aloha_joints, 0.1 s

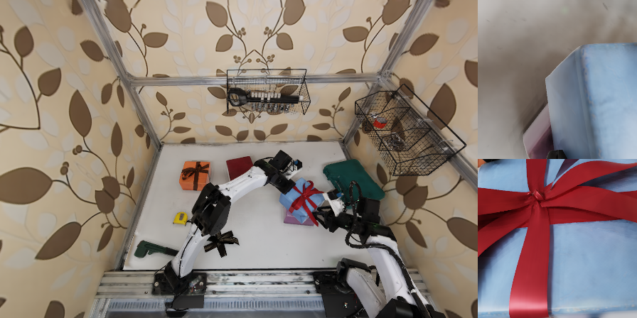R joints -16 48 26 -32 -47 -28, 228 -240 127, 58 60 -55, 56 -78 -27, 41. L joints -48 131 115 -41 17 2, 351 -150 116, 13 -58 -80, -84 -50 23, 0. Camera -109 63 885, 64 1 -77, -1 -100 -2
[-0.833, 2.279, 2.006, -0.722, 0.302, 0.040, 0.00, -0.276, 0.837, 0.449, -0.562, -0.824, -0.480, 0.44]

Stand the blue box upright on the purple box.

[-0.871, 2.313, 1.966, -0.633, 0.352, 0.034, 0.00, -0.270, 0.863, 0.401, -0.467, -0.908, -0.491, 0.43]
